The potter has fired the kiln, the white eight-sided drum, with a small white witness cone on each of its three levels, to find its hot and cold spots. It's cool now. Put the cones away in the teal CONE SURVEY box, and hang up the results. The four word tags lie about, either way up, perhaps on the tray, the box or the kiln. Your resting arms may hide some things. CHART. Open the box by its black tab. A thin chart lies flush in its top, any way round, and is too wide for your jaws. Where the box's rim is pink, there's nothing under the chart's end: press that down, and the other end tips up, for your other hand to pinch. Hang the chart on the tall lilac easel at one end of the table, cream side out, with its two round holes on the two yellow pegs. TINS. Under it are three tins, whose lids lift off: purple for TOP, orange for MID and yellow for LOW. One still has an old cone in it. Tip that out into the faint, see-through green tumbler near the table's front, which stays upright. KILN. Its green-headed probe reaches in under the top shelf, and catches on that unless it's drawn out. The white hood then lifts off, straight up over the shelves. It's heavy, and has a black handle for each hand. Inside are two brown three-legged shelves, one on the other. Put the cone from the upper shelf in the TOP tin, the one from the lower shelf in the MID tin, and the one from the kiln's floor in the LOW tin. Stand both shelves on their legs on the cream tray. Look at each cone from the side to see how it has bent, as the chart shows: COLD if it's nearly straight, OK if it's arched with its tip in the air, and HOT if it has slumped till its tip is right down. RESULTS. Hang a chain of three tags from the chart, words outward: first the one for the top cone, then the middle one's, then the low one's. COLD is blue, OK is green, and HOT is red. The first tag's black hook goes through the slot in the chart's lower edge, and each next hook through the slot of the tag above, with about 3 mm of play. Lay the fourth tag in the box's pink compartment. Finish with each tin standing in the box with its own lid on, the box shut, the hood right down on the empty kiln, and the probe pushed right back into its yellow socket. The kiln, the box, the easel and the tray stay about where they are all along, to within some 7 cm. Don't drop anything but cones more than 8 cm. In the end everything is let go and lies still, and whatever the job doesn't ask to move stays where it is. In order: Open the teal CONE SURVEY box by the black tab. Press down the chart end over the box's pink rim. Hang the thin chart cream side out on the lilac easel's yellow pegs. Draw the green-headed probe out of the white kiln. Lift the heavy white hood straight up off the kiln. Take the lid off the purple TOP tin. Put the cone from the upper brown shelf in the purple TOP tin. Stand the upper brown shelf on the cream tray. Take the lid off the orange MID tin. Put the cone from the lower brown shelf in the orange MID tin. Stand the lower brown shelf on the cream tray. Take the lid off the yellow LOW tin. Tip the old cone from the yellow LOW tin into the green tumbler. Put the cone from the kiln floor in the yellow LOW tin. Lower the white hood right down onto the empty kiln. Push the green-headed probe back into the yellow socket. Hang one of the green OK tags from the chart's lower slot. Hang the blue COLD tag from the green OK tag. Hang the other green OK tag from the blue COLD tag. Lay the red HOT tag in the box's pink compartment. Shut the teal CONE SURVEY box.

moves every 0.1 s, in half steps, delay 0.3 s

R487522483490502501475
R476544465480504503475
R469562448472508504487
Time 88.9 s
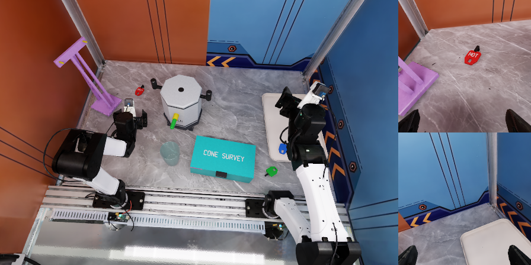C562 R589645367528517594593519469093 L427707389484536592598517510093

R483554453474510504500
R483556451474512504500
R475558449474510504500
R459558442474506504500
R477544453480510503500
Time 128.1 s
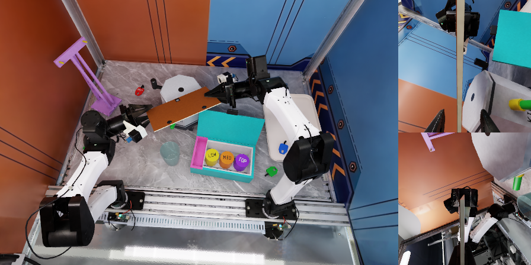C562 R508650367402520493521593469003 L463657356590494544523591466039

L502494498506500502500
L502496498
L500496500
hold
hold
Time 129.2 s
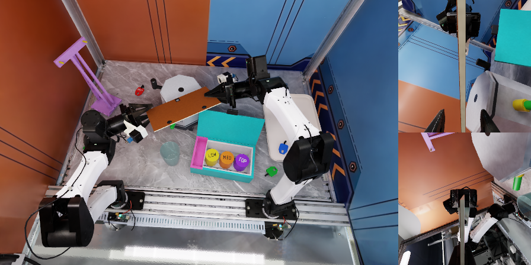C562 R508650367402520493521593469003 L464656356590494544522593469036

L500500500500500500484
L500500500500500500487
L500500500500500500490
L500500500500500500493
hold
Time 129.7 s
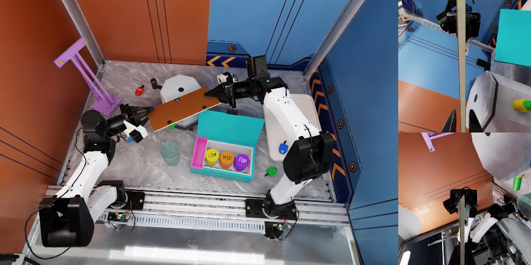C562 R508650367402520493521593470003 L464656356590494544522593469006

hold
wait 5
R500502500500500498534
R500502500500500498534
R500502500500500500522
hold
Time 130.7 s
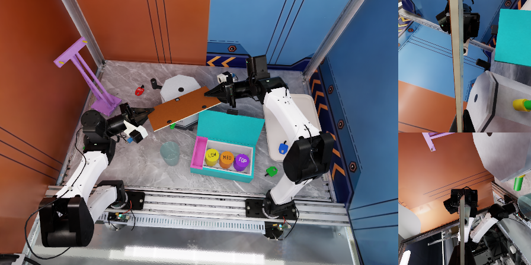C562 R508650367402520493521593469014 L464656356590494544521593470003

R500498504
R500498504
R500498504
hold
hold
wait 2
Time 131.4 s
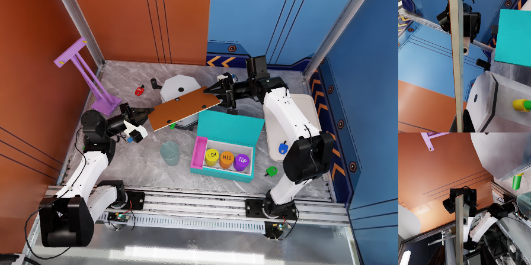C562 R508650367402520492521593469035 L464656356590494544522593469003

hold
hold
R524496503502500500500 L482498507487496491498
R546492505508500500500 L467496514473490482498
R545492509516500495500 L449494523463486476498
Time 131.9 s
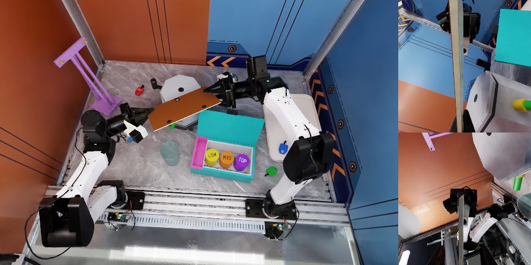C562 R508650367402520492521593470035 L464656356590494544522592469003

R535490510521502491500 L443498525456484473498
R497498512529500488500 L438496532458482470498
R469502522539500486500 L442496530460482470498
R444498533549500487500 L447496525462486470498
R422492539557498487500 L447494521464486472498
